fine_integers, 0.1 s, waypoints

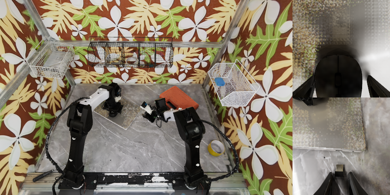R 422 -55 13, 35 68 -65, 89 -46 0, 27. L 443 169 29, 5 -1 -100, -30 -95 0, 84. Camera -118 -57 882, 63 -1 -78, 0 -100 1
42237,-5471,1330,-21486,-13088,-9835,2668,44300,16886,2891,30979,-4705,736,8389

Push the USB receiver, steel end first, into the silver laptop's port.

42237,-5471,1330,-21486,-13088,-9835,2590,44032,17012,-102,31040,-4714,239,8354
